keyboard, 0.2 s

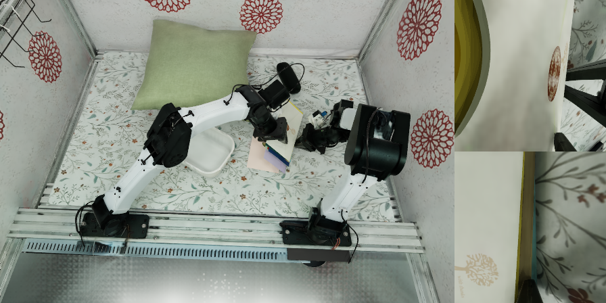R 242 822 487, -60 77 21, 74 63 -23, 0. L 175 785 477, 51 86 -8, 82 -51 -25, 39. Camera 839, 0 87 49, 100 0 0

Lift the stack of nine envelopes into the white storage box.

R> w1 L> f4 x16
